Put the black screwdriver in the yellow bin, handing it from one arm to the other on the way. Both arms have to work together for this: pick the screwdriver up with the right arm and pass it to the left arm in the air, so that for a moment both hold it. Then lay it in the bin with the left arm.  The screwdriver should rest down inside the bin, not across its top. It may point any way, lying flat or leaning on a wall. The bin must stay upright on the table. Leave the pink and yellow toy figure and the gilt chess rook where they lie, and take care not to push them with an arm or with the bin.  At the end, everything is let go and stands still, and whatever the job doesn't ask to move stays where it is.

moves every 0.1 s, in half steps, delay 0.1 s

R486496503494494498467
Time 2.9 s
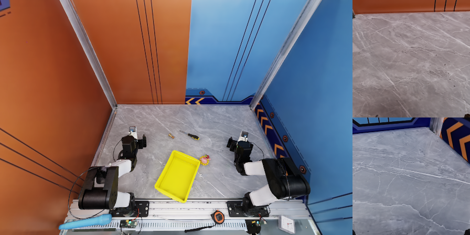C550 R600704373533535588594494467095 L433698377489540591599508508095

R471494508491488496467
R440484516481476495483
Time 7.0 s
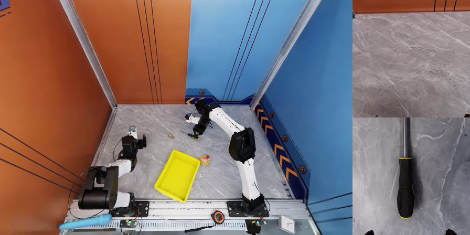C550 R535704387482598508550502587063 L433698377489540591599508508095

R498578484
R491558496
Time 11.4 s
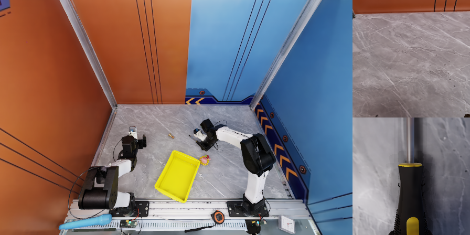C550 R544721367485598513574502568024 L433698377489540591599508508095

R499498502500500500478
R500500500500500500478
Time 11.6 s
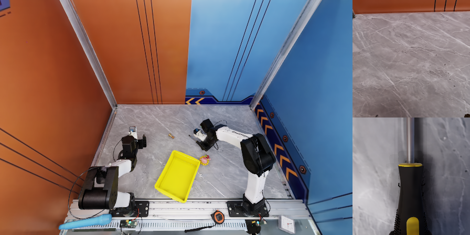C550 R544721367485598513574502568024 L433698377489540591599508508095

R500498500500500500478
R500482500 L513490494498502495477
R498464499 L528482487495506492477
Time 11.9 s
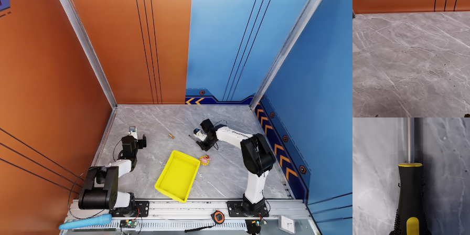C550 R544721367485598513574502568024 L433699377489540591599508508090

R494430498498506510490 L554460476490512481487
R489398496498512521490 L578438470488516474500
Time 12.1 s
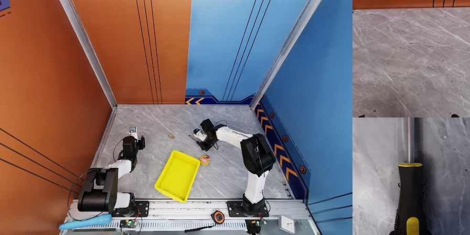C550 R545721366486598512574502567024 L435699375491542590600507507073

R477366493499520540490 L603426460482520463500
R465340486501528558490 L618430449473522458500
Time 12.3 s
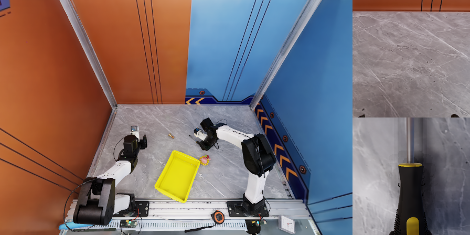C550 R544717365484598510575506565024 L442692374498543590600501502072

R455340478499534570490 L625446436464524454500
R444348472496534573490 L625456430458526452500
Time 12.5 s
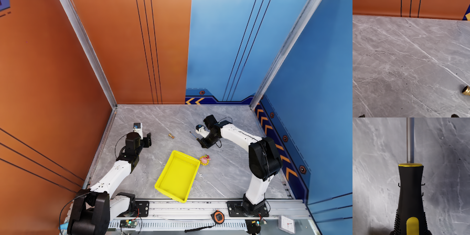C550 R542707364473596512579515560024 L452684371509545589599490494072

R434370460492534576490 L626462428455526451500
R429390449490532577490 L628458429455528449500
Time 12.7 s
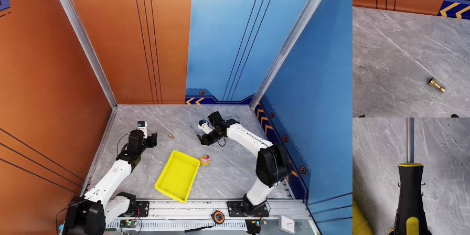C550 R539697363459590515581528552024 L462679367522550584597478488072

R425406445490534577490 L633458433455530444500
R416404451493534579490 L634456436456530442500
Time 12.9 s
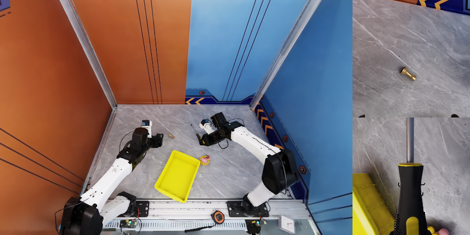C550 R536692358448584516580542542024 L473676362535554577592465483072

R410406455498534583490 L630466445456532442500
R405406457502534584490 L627472452456534442500
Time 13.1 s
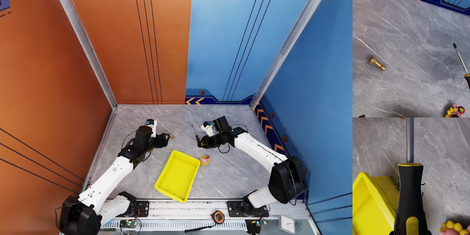C550 R531689352438576519577555532024 L483672358548555568585451479072

R412412466504532579490 L619478464456534440500
R416412479506530573490 L617474474460534437500
